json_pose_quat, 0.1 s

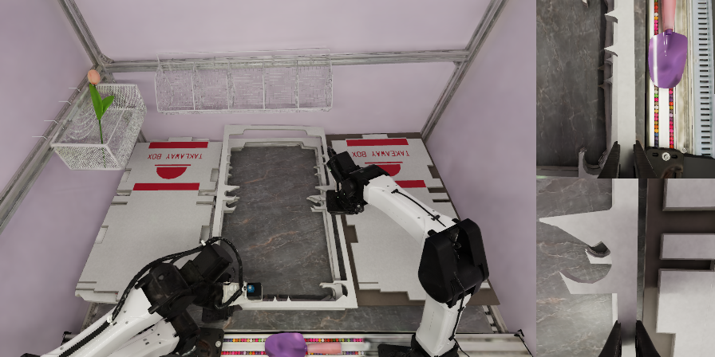R 382 -105 107, 25 8 -96, 10 -99 -6, 12. L 74 163 126, 5 -47 -88, -99 -10 0, 12. Camera -93 46 876, 60 8 -79, 9 -100 -3
{"right": {"position": [0.382, -0.105, 0.107], "rotation": [0.034, -0.990, -0.046, -0.130], "gripper": 0.012}, "left": {"position": [0.074, 0.163, 0.126], "rotation": [0.163, 0.720, -0.650, 0.178], "gripper": 0.012}}

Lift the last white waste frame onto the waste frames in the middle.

{"right": {"position": [0.387, -0.094, 0.091], "rotation": [0.017, -0.989, -0.040, -0.144], "gripper": 0.000}, "left": {"position": [0.082, 0.174, 0.099], "rotation": [0.143, 0.714, -0.662, 0.179], "gripper": 0.000}}
